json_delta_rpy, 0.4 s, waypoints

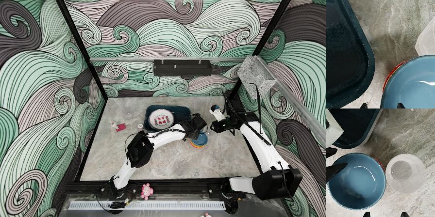R 299 -248 211, 38 24 -89, 40 -91 -7, 31. L 318 -133 116, 47 -26 -84, -50 -87 -1, 31. Camera -125 53 884, 65 0 -76, 0 -100 0

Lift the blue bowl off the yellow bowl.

{"right": {"position": {"x": 0.2, "y": 0.0, "z": 0.1}}, "left": {"position": {"x": -0.5, "y": 1.7, "z": -8.3}, "rotation": {"roll": 0.4, "pitch": 0.3, "yaw": -0.1}, "grip": 0.34}}
